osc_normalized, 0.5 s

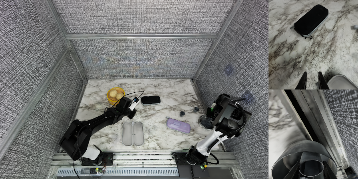R 271 -534 53, -1 -10 -100, -49 -87 9, 37. L 309 62 125, 50 -50 -71, -71 -70 0, 20. Camera -125 60 905, 63 0 -77, 0 -100 -1

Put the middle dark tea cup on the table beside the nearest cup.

[0.011, 0.007, 0.312, 0.003, 0.005, -0.005, 0.27, 0.000, 0.000, 0.000, 0.000, 0.000, 0.000, 0.57]
